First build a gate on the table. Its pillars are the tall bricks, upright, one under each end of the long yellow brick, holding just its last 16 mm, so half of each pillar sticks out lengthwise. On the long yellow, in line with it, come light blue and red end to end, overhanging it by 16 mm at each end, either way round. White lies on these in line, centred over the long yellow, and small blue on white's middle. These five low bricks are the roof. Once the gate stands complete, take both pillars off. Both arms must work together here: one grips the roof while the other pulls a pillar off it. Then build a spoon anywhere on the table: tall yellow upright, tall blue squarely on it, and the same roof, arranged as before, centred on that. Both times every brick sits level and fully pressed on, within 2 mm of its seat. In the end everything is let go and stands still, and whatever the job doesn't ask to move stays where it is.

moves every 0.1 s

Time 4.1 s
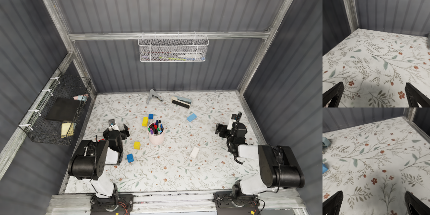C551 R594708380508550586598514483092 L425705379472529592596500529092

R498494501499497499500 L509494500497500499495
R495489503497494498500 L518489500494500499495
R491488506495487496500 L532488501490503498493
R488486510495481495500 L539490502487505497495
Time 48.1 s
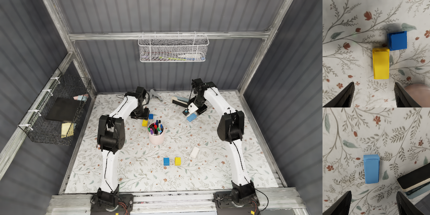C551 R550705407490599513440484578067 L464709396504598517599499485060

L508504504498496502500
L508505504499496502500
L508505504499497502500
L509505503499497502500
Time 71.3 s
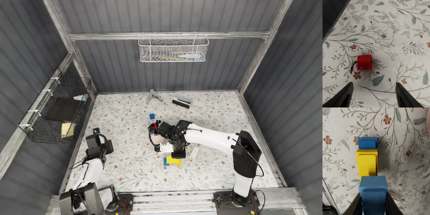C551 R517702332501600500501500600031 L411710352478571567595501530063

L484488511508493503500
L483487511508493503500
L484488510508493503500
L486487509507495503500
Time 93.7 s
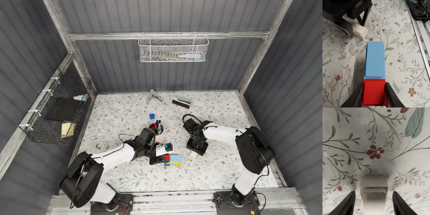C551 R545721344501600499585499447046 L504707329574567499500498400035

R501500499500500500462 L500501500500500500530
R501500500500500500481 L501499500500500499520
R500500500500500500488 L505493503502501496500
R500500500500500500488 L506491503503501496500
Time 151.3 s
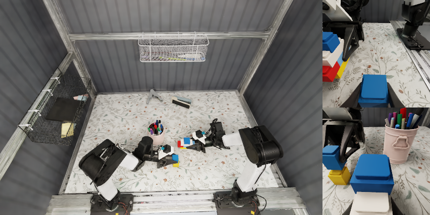C551 R532709350404527498499502600031 L516706328596528499499498400031

L503497501
hold
hold
hold
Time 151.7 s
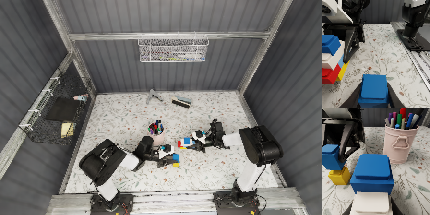C551 R532709350404527498499502600031 L516705328596528499499498400031

hold
L501503498501501500490
L502505497
L503507496502502500490
L502505497
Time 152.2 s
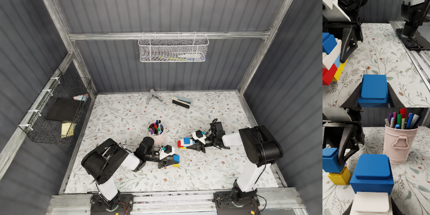C551 R532709350404527498499502600031 L517707327596528498498498400031

L501504498
L500504499
L500504499
L499503499
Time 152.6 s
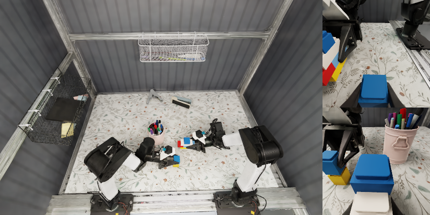C551 R532709350404527498499502600031 L517708327596528497498498400031

L499501498
L498501498
L498502498
L498502498
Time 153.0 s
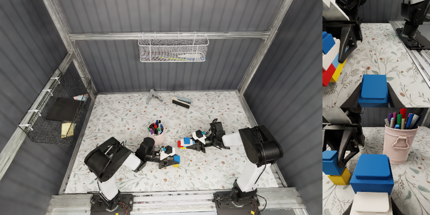C551 R532709350404527498499502600031 L518708327596527498498499400031

L498502498
L498502498
L498502498
L499502499
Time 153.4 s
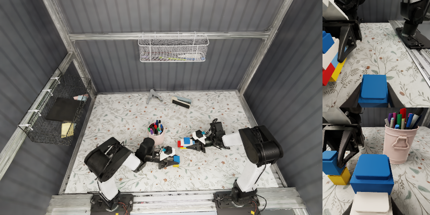C551 R532709350404527498499502600031 L517708327596528497497500400031

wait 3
L499503499
L499506499498499501490
L499507499
L499508499497500502490
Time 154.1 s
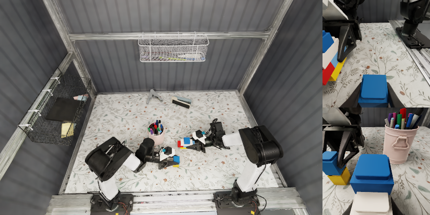C551 R532709350404527498499502600031 L517708327596527498497501400031

L499509499496500502490
L498512498495499503490
L497514497494499504490
L495517496493499506490
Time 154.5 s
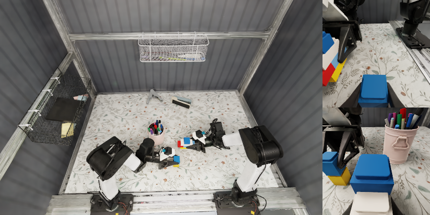C551 R532709350404527498499502600031 L517708327596526498497502400031

L494520495492499507490
L493522494490498508490
L492525493489498509490
L492525493489498509490
L491528492488498510490
L489530492487497512490
L488532491487497513490
L487535490486497513490
L488533490486497512490
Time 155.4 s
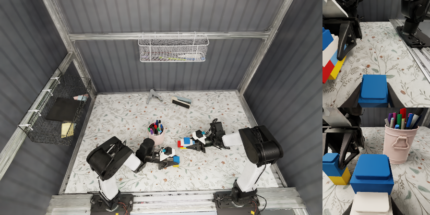C551 R532709350404527498499502600031 L517709327596528498498500400031

L487533489486497513490
L486536487485497514490
L484538487484497515490
L483540486483497516490
L483540486483497516490
L482542484482496517490
L480545483481496518490
L479547482480496519490
L478550481480496520490
L478550481480496520490
L477552480479495521490
L476554480478495522490
L475556479477495522490
L474558478476495523490
L500500500500500500490
hold
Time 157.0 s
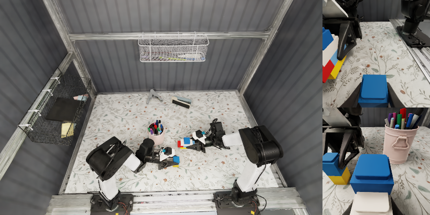C551 R532709350404527498499502600031 L517709327596528498498501400031

L499503499
L498505499
L498505499498499502540
L498505499498499502540
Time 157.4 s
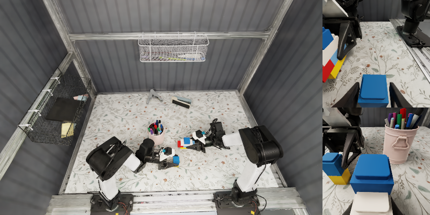C551 R532709350404527498499502600031 L517710327596528499498500400057

L498505499498500502535
L499503499498500501511
L500502500499500501506
hold
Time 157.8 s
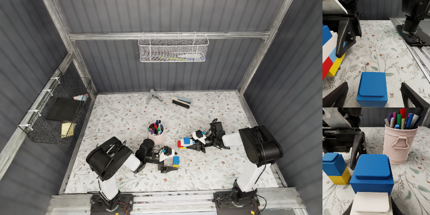C551 R532709350404527498499502600031 L516711327596529498499499400079

hold
hold
R498485497
R497470495500502500490
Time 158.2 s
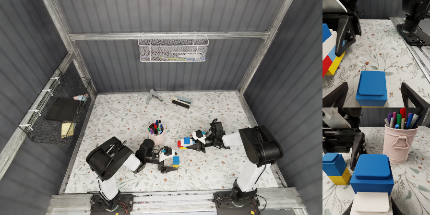C551 R532708350404527499499503600031 L516711327595530498499499400080

R497471495
R493466489 L492499501
R489470481497501500490 L484499502
R487467475496502499490 L477498501499500499500
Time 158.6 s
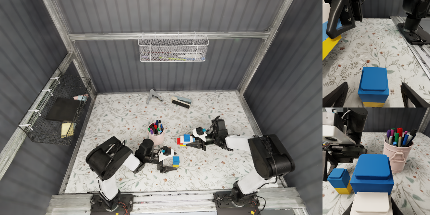C551 R530697348404526501501499600031 L514712327595531500500498400080

R483473470497502500490 L470496496
R480485466497502499490 L468493490500503497500
R479498466496502499490 L470492487500504497500
R484499476497503499490 L477494487500504497500
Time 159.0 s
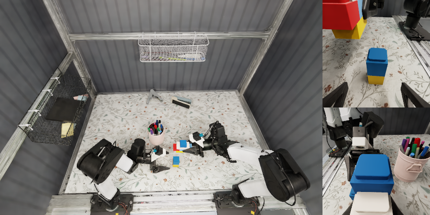C551 R523693336404527498499503600031 L505711328595530502503498400080

R487498485500504500490 L481494484499505498500
R488497489502504501490 L483496482499504498500
R489499488503503501490 L483495482499504498500
R491499490504503501490 L485496483499504498500
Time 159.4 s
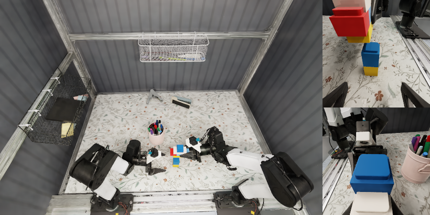C551 R520694331404529499500506600031 L499711325595530501502498400080

R493497493504503502490 L488496486499503498500
R495495496505503502490 L491497488499503498500
R495496497504502502490 L493497488499503498500
R496497497505502502490 L493496489499503498500
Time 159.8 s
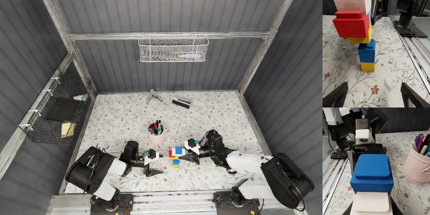C551 R518695329404529500502505600031 L497711323595530500501498400080

R496500495504501502490 L493496489499503497500
R496502494504501502490 L492496489499502497500
R496501496504501502490 L494497489498502498500
R497500498503501502490 L496495491499503498500
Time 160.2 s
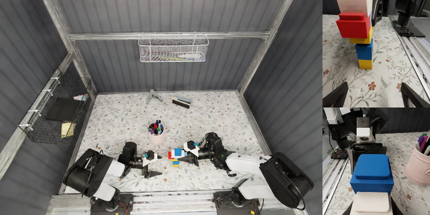C551 R517696328404528500502504600031 L495711321595530500501497400080

R499498500503501501490 L498495494500503497500
R499498500503501501490 L498496494499502498500
L498496495499502498500
R499498499 L498496495499502498500
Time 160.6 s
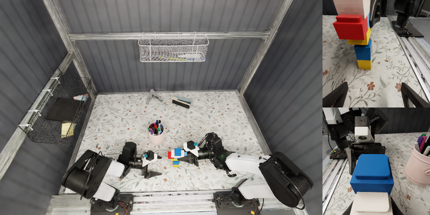C551 R517696328404528501502504600031 L495710320596530499500497400080

L499496496
L499498496
R500497500 L500499497
R500497500
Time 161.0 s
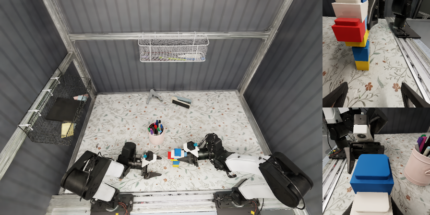C551 R517696328404528502503502600031 L495710319596528498499496400080

R500498500
hold
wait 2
R500503499
R499506499500499500490
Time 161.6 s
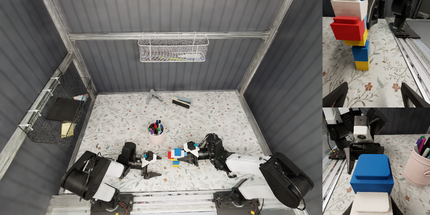C551 R517696328404527502503501600031 L495710319596528498499496400080

R499509499501498500490
R499510499
R499508499
R499504499
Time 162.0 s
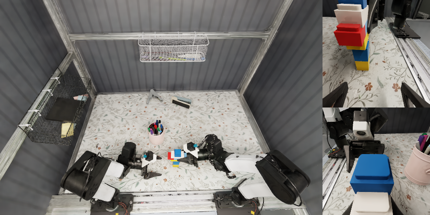C551 R517698328404527502503502600031 L495710319596528498499496400080

R499502499
R499503499
R499504498
R500504498
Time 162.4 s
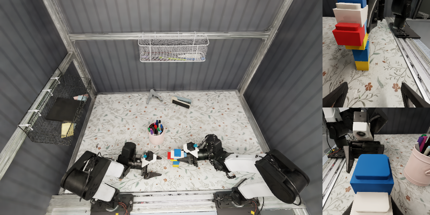C551 R517698328404527502503501600031 L495710319596528498499496400080

R500503498
R500501498
hold
hold
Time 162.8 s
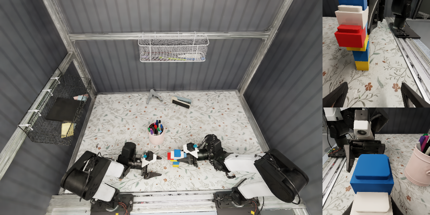C551 R517698327404527501502500600031 L495710319596528498499496400080

hold
hold
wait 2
R500504500498500499490
R500507500
